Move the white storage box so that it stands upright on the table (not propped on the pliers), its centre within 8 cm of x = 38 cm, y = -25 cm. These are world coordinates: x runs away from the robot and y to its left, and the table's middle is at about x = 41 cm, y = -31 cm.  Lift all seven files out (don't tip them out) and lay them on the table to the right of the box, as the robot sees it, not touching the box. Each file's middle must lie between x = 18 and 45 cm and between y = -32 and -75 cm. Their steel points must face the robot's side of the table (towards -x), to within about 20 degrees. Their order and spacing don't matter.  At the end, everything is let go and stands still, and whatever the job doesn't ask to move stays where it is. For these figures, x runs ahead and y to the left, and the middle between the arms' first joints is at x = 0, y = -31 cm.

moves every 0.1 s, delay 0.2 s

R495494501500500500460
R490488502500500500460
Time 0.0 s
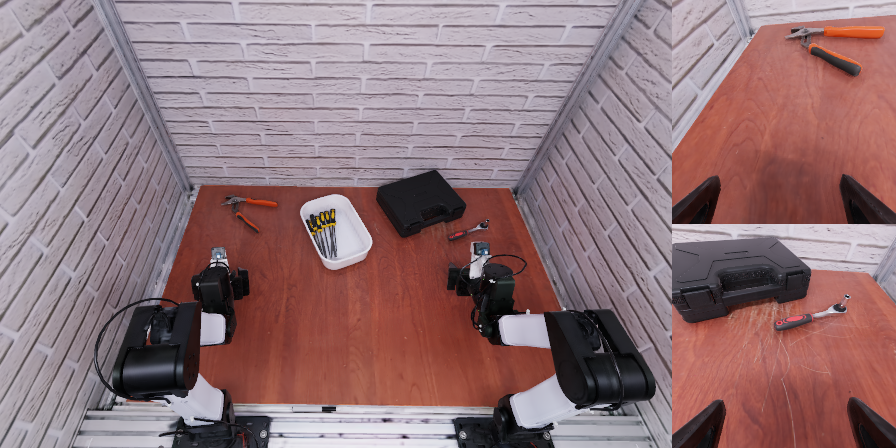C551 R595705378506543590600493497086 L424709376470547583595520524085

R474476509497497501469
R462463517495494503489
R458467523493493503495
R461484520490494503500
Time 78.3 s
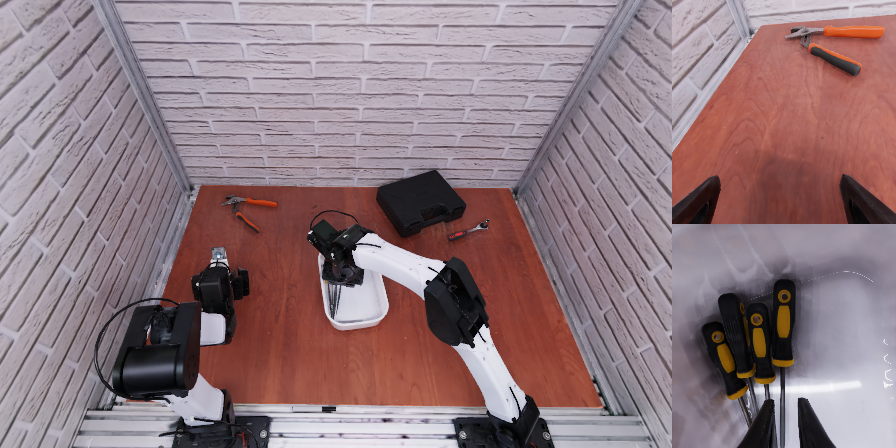C551 R509716371499597524599505485016 L424709376470547583595520524085

R499510498
R499512499
R500511498
R500510498
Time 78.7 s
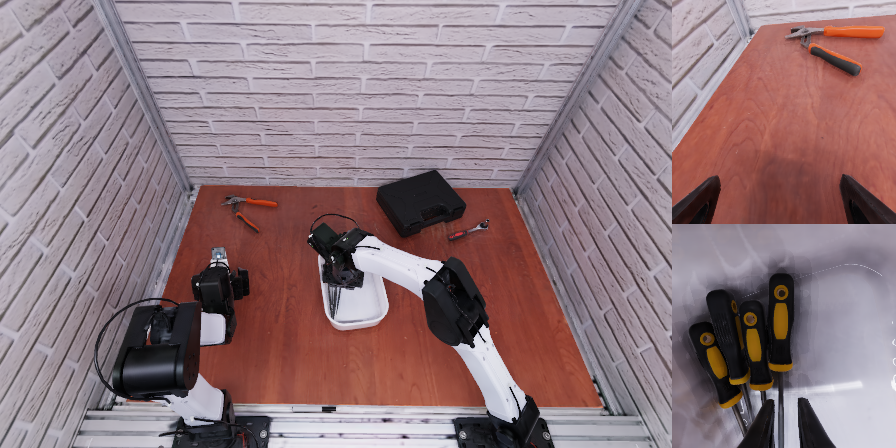C551 R509718370499597524599505485016 L424709376470547583595520524085

R501510498
R501509498
R502510497
R502509497
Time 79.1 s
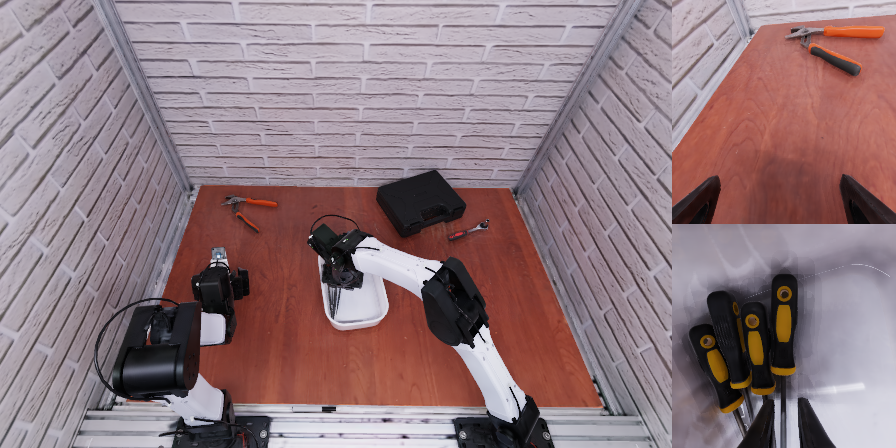C551 R508719371498597525599506485016 L424709376470547583595520524085

R502509496
R502509497
R502509497
R502508497
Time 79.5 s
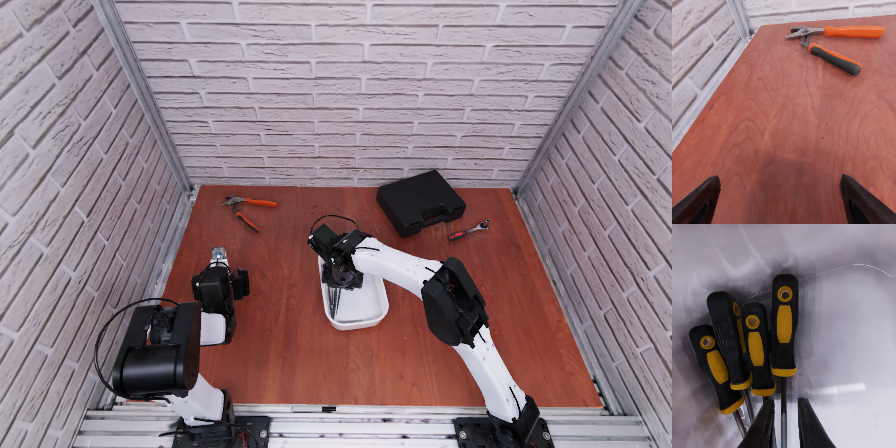C551 R508719371498597525599506485016 L424709376470547583595520524085

R501506498
R500504498
R500502499
R500502499
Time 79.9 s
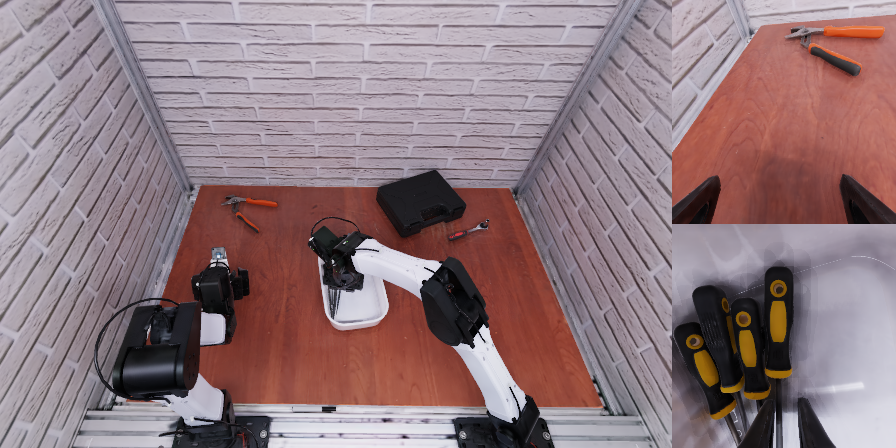C551 R509721370499597524599505485016 L424709376470547583595520524085

R500502499
R500502499
R500502499
R500502499
R500502499
R500502499
R500502499
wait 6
R500500500500501500484
R500500500500501500484
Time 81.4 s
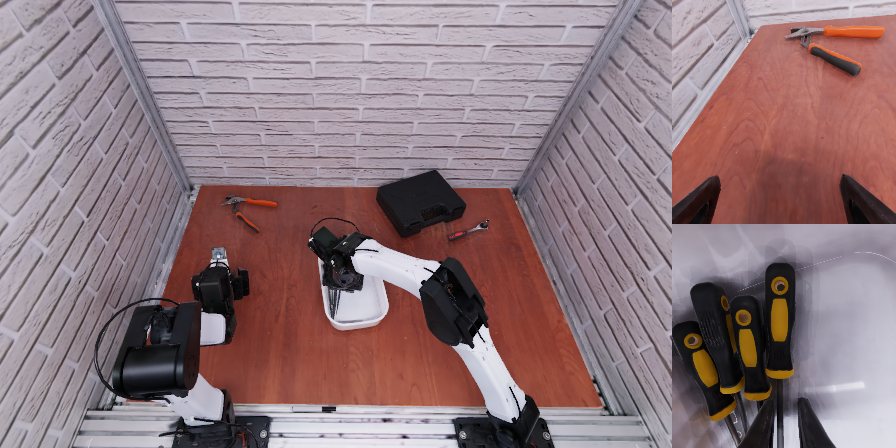C551 R508721370499597524599505485016 L424709376470547583595520524085

hold
hold
hold
R501493500
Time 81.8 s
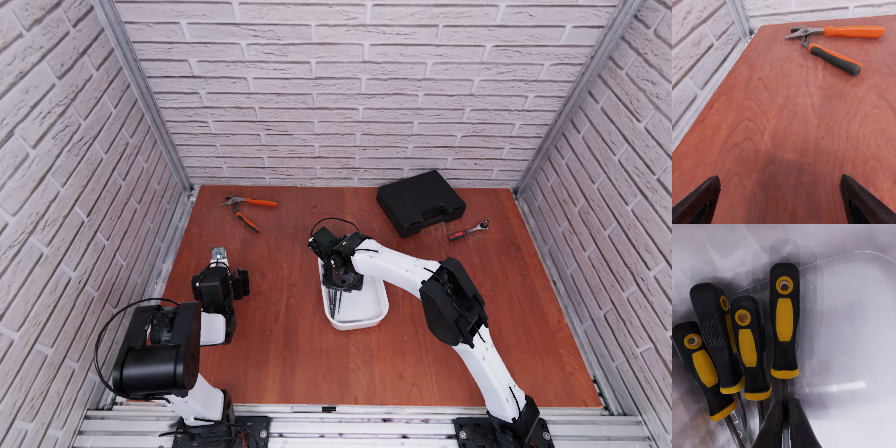C551 R508721370499597524599505484004 L424709376470547583595520524085

R501487500
R502469501
R503451501
R507437502
R513431501
R517439499
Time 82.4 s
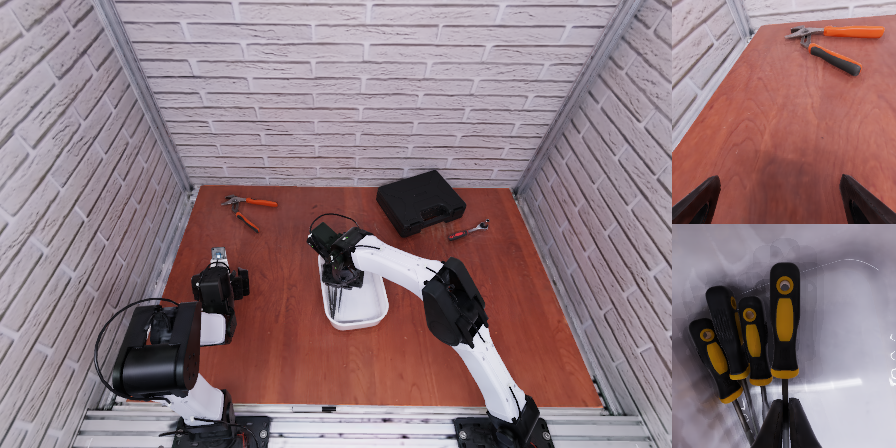C551 R508716370499597523599504484004 L424709376470547583595520524085

R517445499
R514458500
R511469501
R507474502503499502497
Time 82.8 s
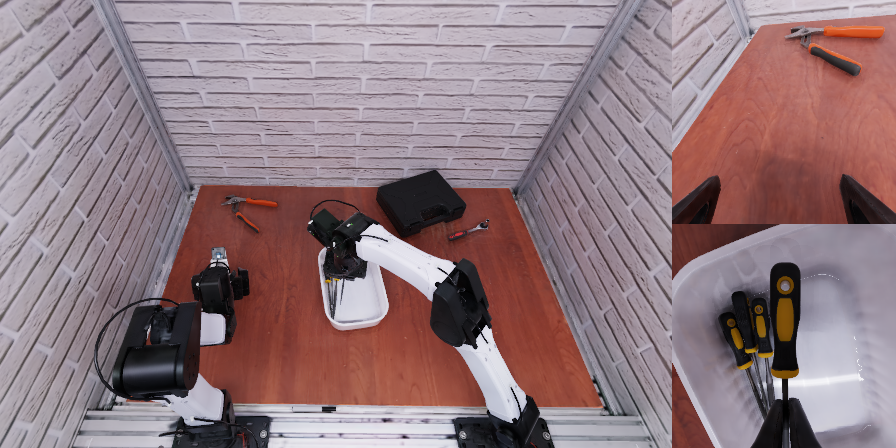C551 R510704369500598522599503484004 L424709376470547583595520524085

R504475503503499503497
R503475504504499503497
R503475504504499503497
R502476505504500503497
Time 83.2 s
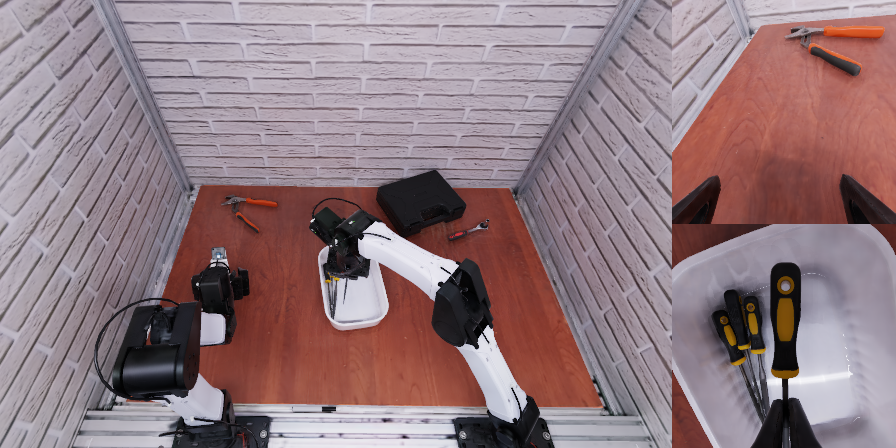C551 R512703368502598521599502484004 L424709376470547583595520524085

R501482504503500503497
R500491503
hold
R500505500
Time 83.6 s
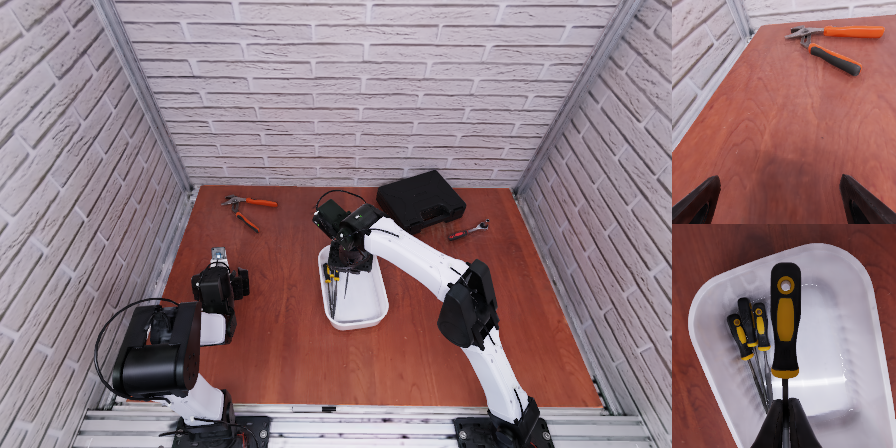C551 R512696370498597525599506484004 L424709376470547583595520524085

R500505500
R499505500
R499505500
R499505500
R499505500
R500505500
R500505500
R500505499
R500505499
R500505499
R500505499
R500504499
R500502499
hold
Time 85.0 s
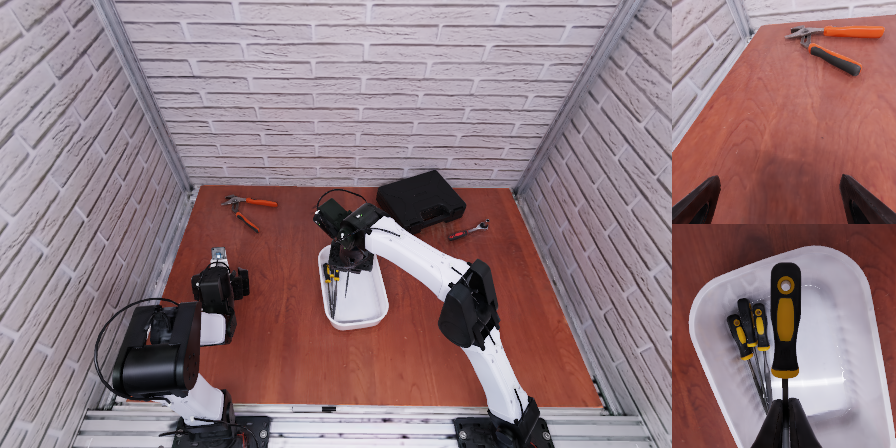C551 R513697370499597524599505484004 L424709376470547583595520524085

hold
R508499498500499499497
R515497497500498499497
R528493495500497499497
R537480497503497501497
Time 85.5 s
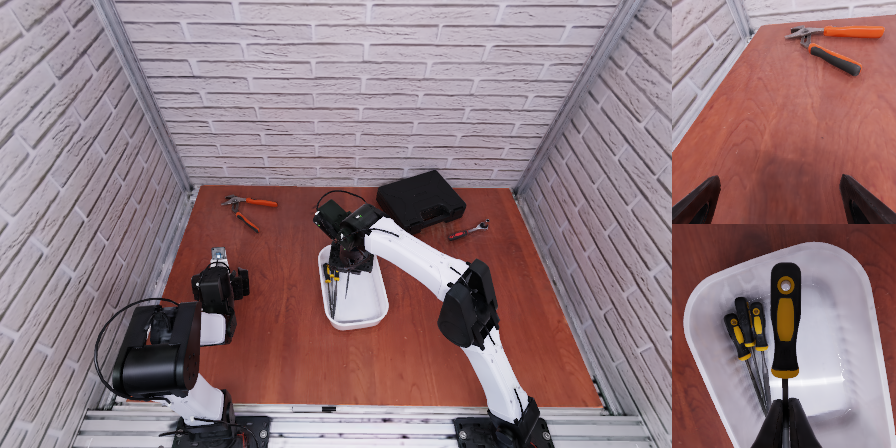C551 R513699369500597523599503485004 L424709376470547583595520524085

R536468500506497504497
R535466501507496505497
R535473500506495505497
R537481498504495504497
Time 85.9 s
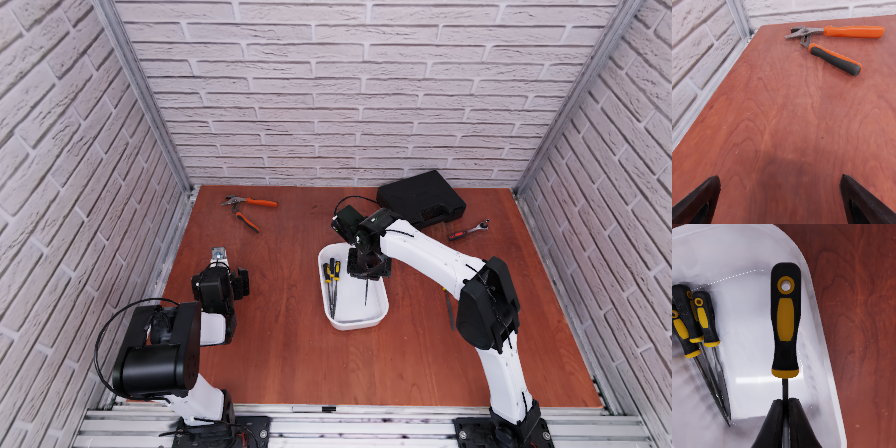C551 R526699366504598519599498485004 L424709376470547583595520524085

R539487497504495503497
R539488498505495503497
R538489498505494503497
R537491500505494503497
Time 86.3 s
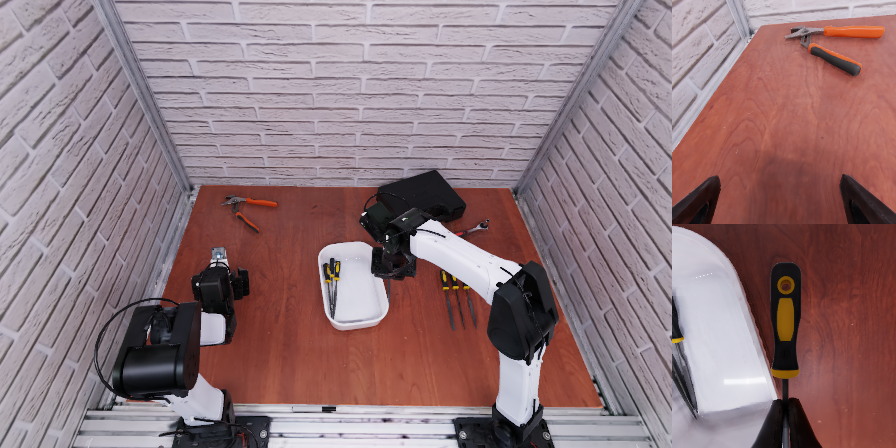C551 R540697363504598519599499487004 L424709376470547583595520524085

R537495501506494503497
R536498500505494503497
R535502499505493503497
R534503501506493503497
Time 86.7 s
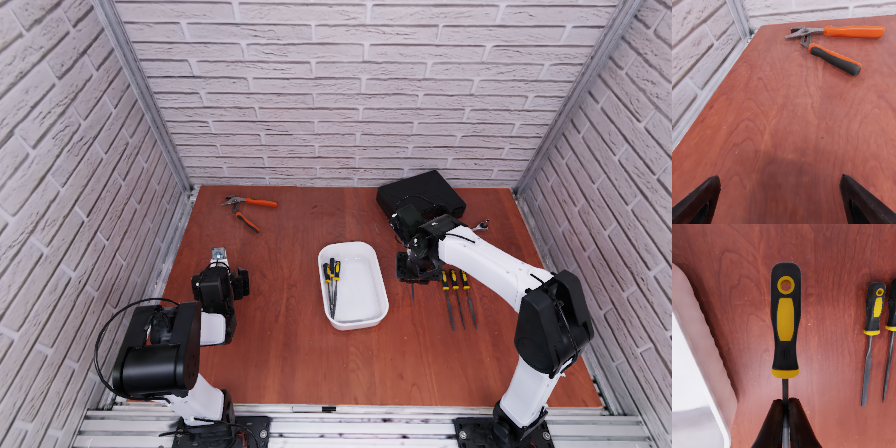C551 R555699361504598519599498489004 L424709376470547583595520524085

R533505501506493503497
R526513503506493503497
R519519505507493502497
R513521506507493502497
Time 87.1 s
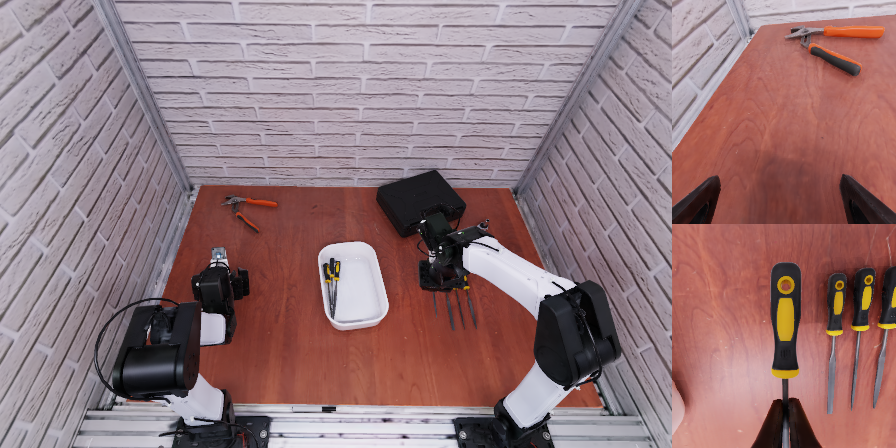C551 R568704358504598518600498492004 L424709376470547583595520524085

R507513509507494503497
R502509512508496503497
R498508513508497503497
R496511509506497503497
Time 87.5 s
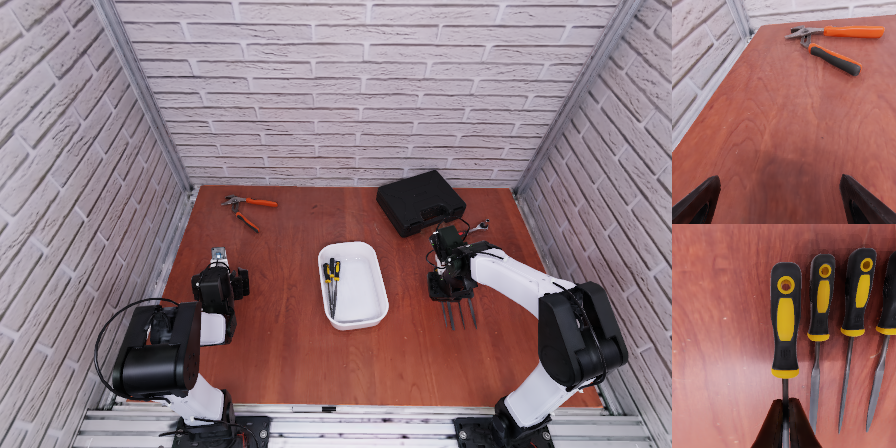C551 R574713357503598517600497496004 L424709376470547583595520524085

R497511508505498502497
R497510507504499502497
R498509506504499502497
R498505506503499502497
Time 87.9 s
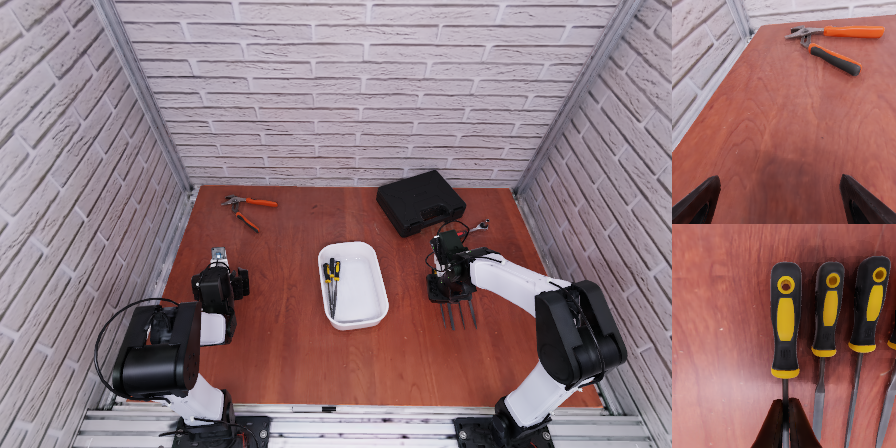C551 R574717358502598521600498497004 L424709376470547583595520524085

R498505506503499502497
R498505506503499501497
R498507504503499501497
R499505503
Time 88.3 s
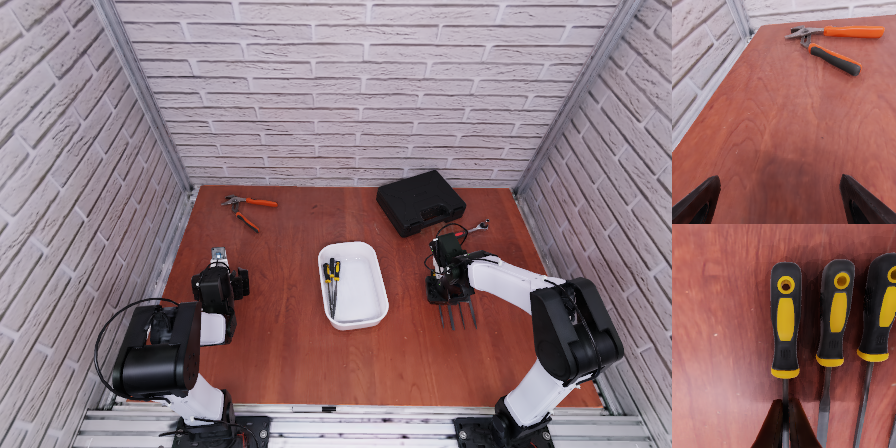C551 R574720359502598521600499497004 L424709376470547583595520524085

R499502504
R498499505
R498499504
R499499504
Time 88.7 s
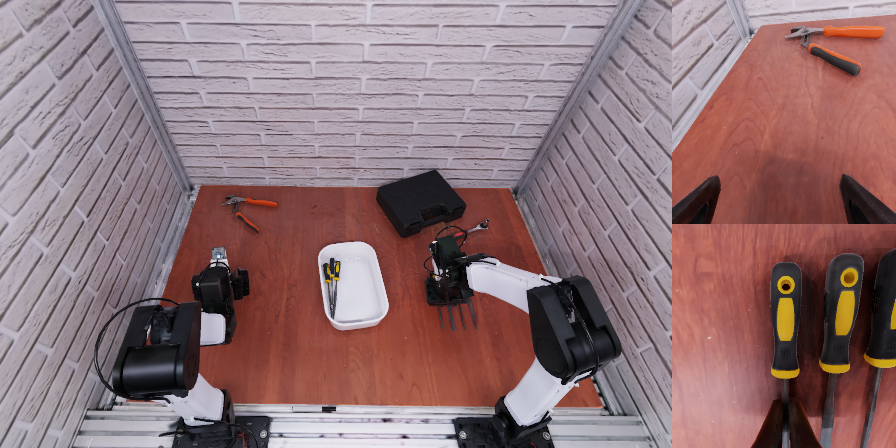C551 R574722359502598522600499497004 L424709376470547583595520524085

R499499503
R499499503
R499499501
R499498501
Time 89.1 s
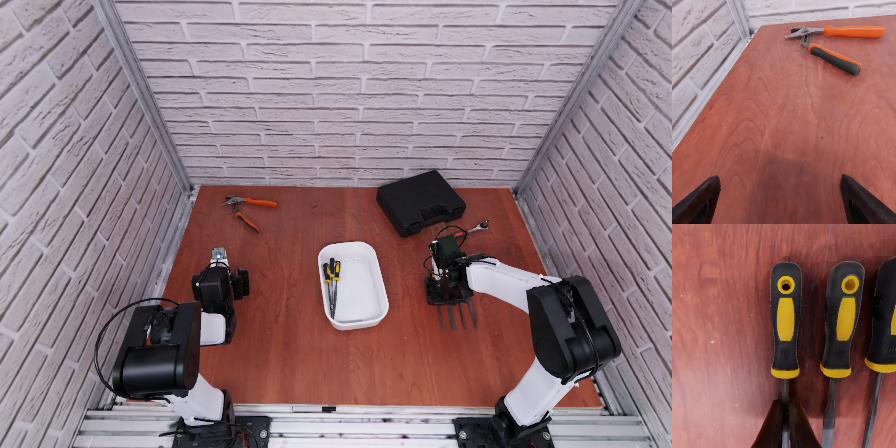C551 R574722359501597523600499498004 L424709376470547583595520524085

hold
hold
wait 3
R500499500500500500514
R500499500500500500510
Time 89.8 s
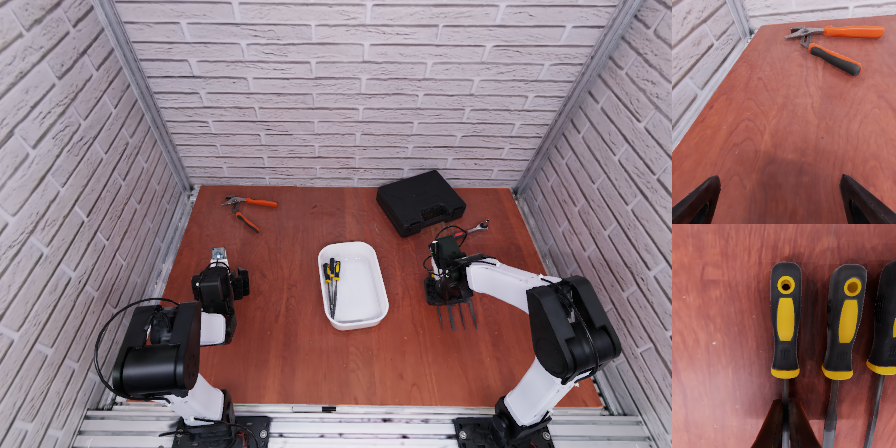C551 R574722359501597523600500498004 L424709376470547583595520524085

R500499500500500500507
hold
hold
hold
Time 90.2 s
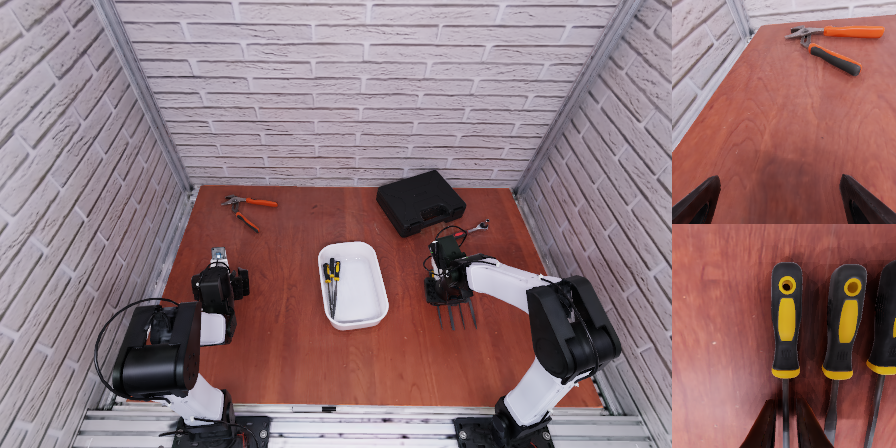C551 R574722359501597523600500498014 L424709376470547583595520524085

hold
R500491500
R500484500
R491466503500501501500
R481452506
R465449509501501502500
R453455506499501502500
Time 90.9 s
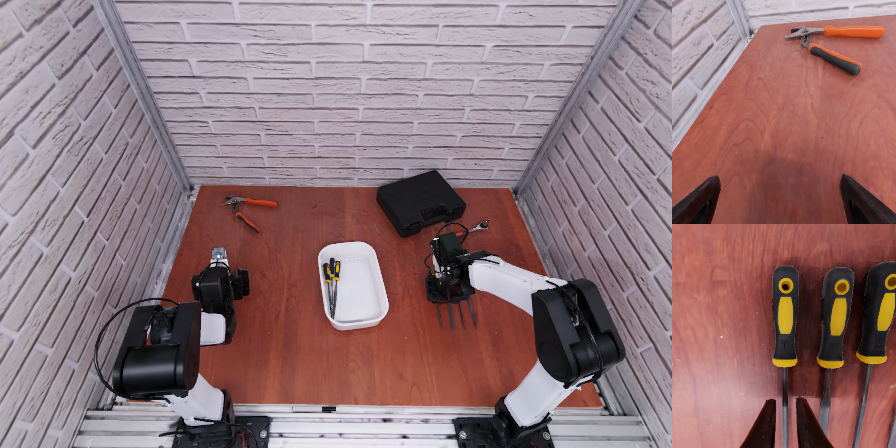C551 R573716360501597523600500498014 L424709376470547583595520524085

R453470501496503501500
R459482499495504500500
R466492498493505498500
R466497498494505497500
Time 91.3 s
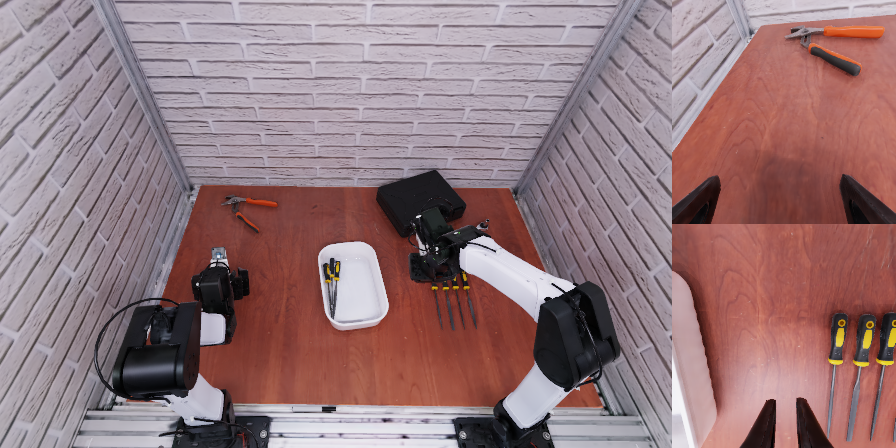C551 R557699365494596529600506501014 L424709376470547583595520524085

R463498502496505498500
R461500503497505498500
R461503503497505498500
R460505504498505498500
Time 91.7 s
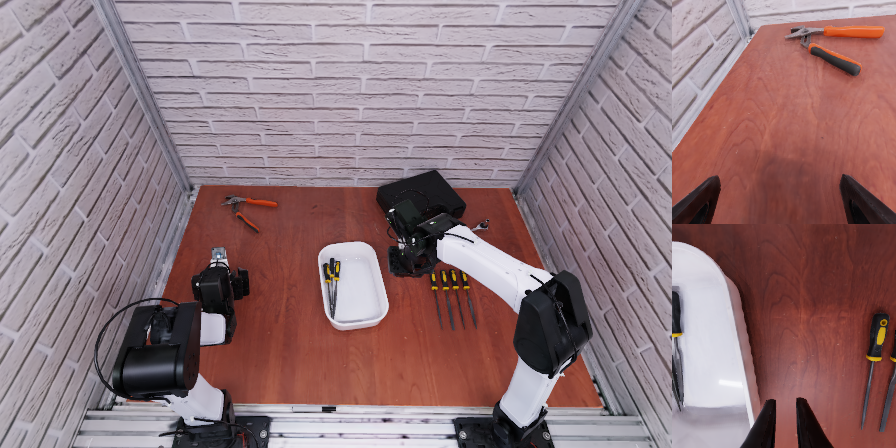C551 R544696366493596526600507500014 L424709376470547583595520524085

R461507504498505497500
R460507504498505497500
R460508504498505497500
R460508504498504497500
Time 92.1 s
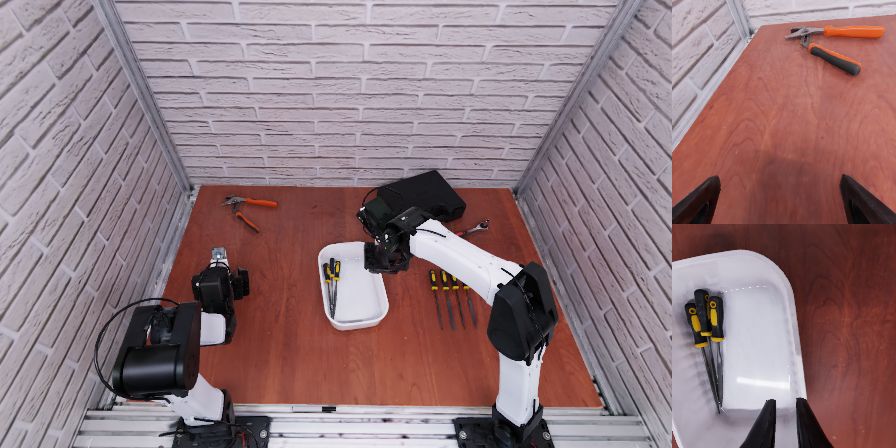C551 R529695368492597525600509499014 L424709376470547583595520524085

R462514503498504497500
R463520502498504497500
R467524501498504497500
R478532500498504496500
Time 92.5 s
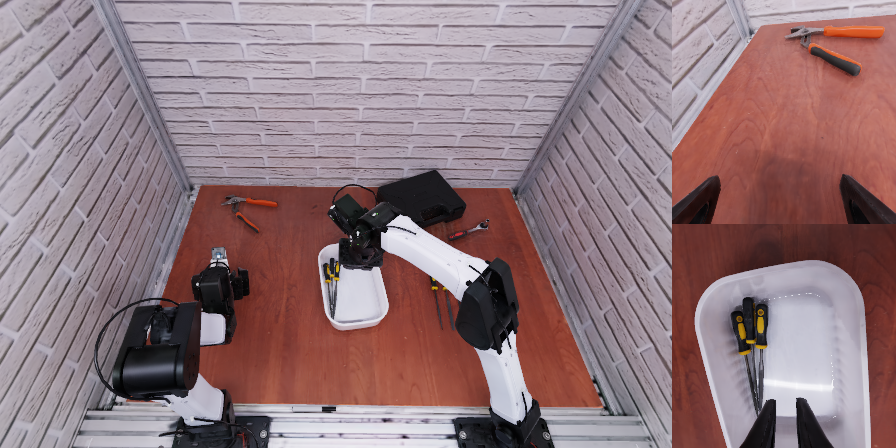C551 R514695371490596525599511498014 L424709376470547583595520524085

R489535500499503496500
R496535501500503496500
R497533503501503497500
R496531504501502497500
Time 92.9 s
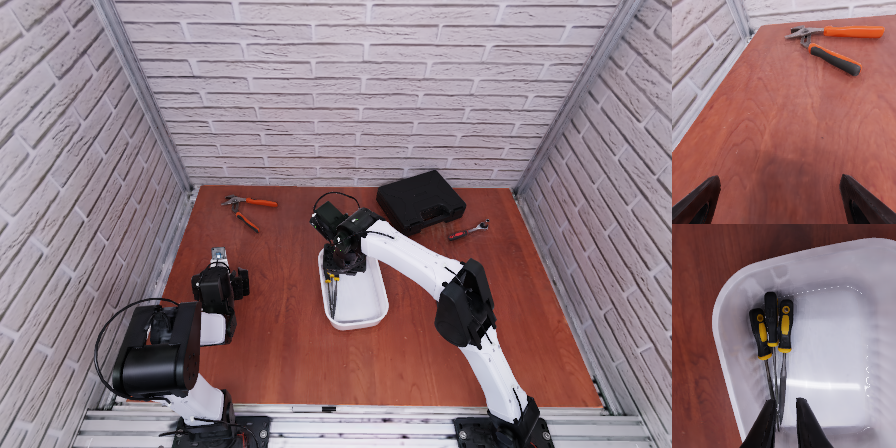C551 R507701370491597523599510497014 L424709376470547583595520524085

R495528503501502497500
R496527502501502497500
R497526501501501497500
R498526500500501497500
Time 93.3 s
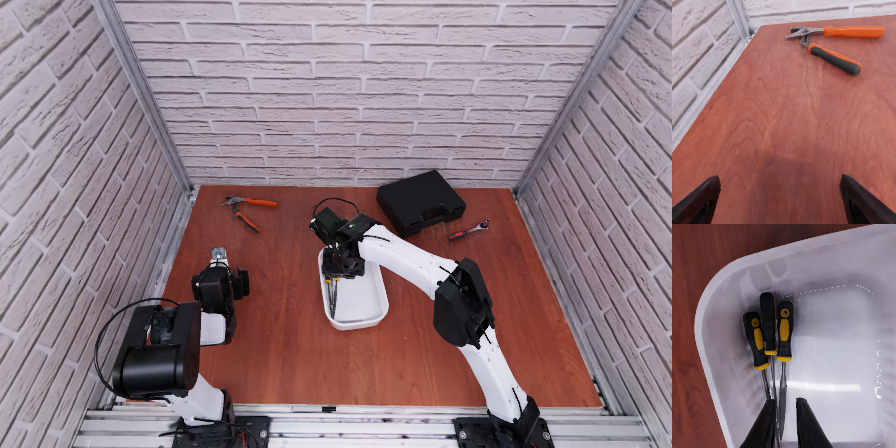C551 R506706371491597523599510495014 L424709376470547583595520524085

R498525501500501497500
R498524501501501497500
R499523500500501496500
R500521500500501496500
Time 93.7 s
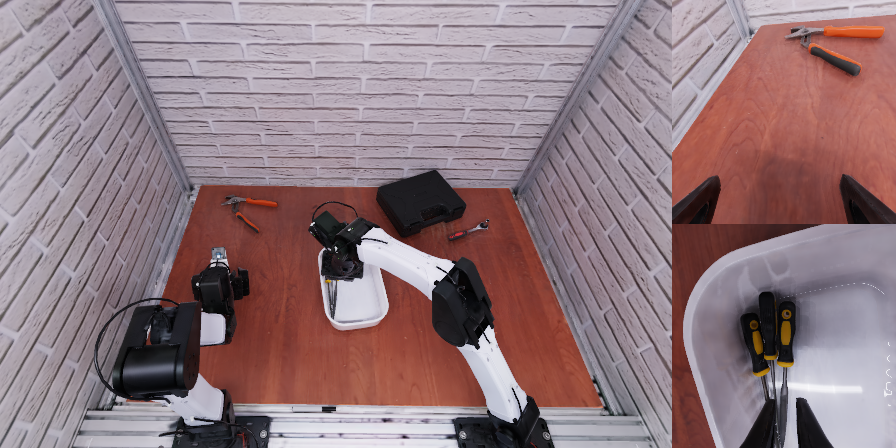C551 R506709371491597524599511495014 L424709376470547583595520524085

R499517500500501496500
R499515500500501497500
R500515500500501497500
R499515500500501497500
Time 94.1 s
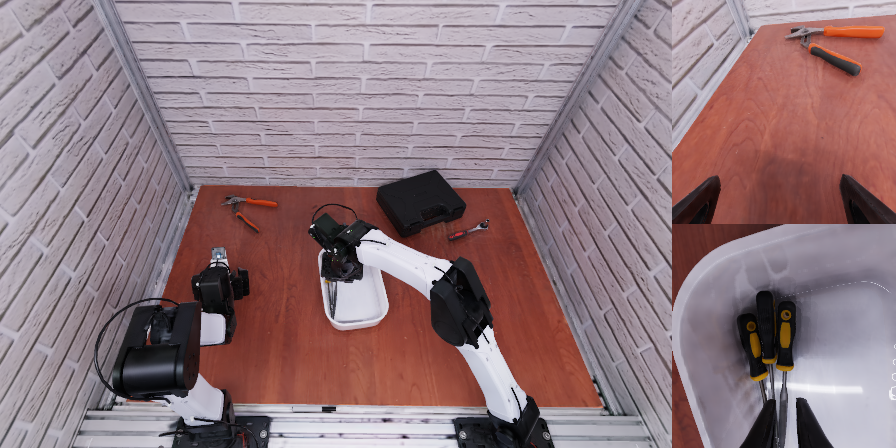C551 R506711371491597523599510495013 L424709376470547583595520524085

R500513500500501497500
R500509499
R500502500
R500498501
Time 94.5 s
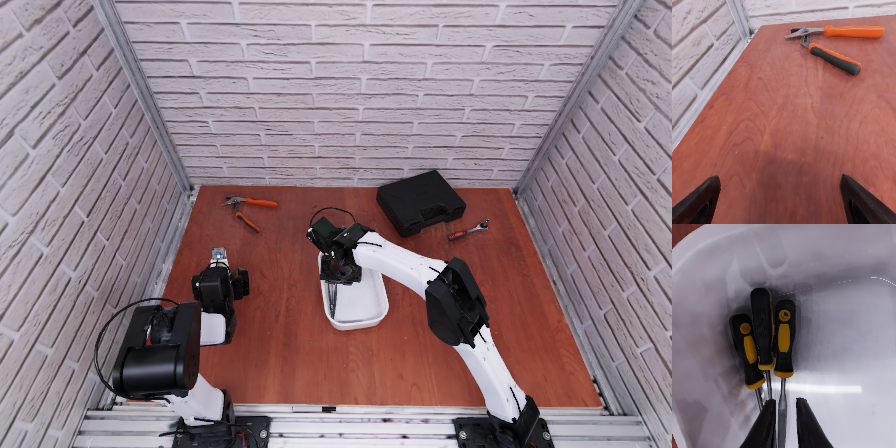C551 R505714371493597523600508495013 L424709376470547583595520524085

R501498501
hold
hold
hold
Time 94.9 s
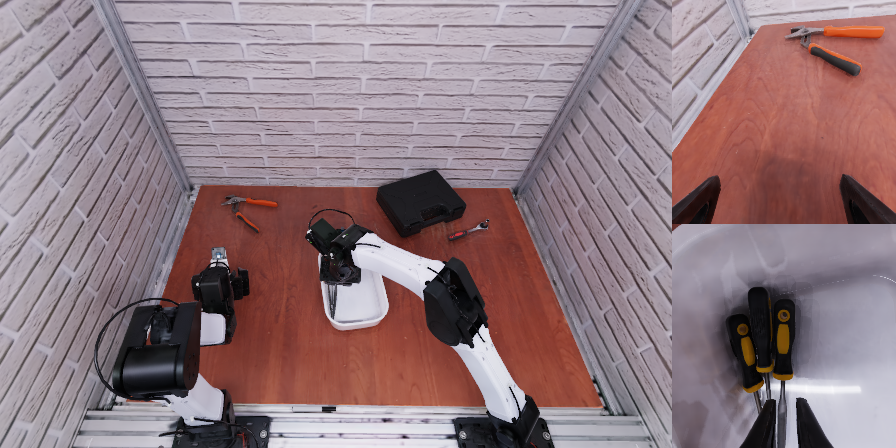C551 R505715371494597523600507494013 L424709376470547583595520524085

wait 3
R501504500500501500500
R500508499
R500511499500502500500
R499509500
R498508501
R498509501
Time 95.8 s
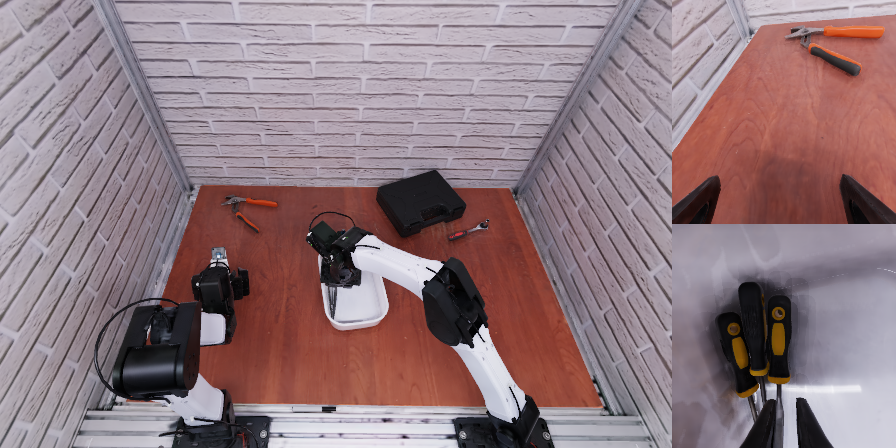C551 R506717370495597523600507493013 L424709376470547583595520524085

R498511500
R498511500
R498510500
R499509500
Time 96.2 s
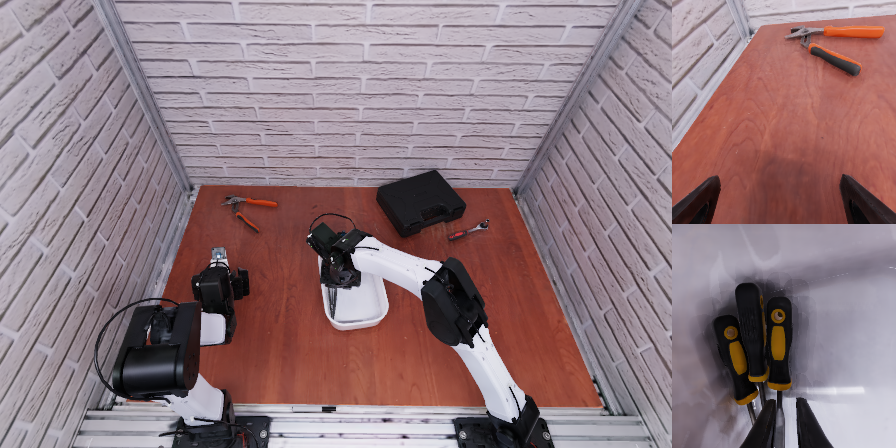C551 R506719371494597524599508493013 L424709376470547583595520524085

R499509499
R500509498
R500509498
R500509498
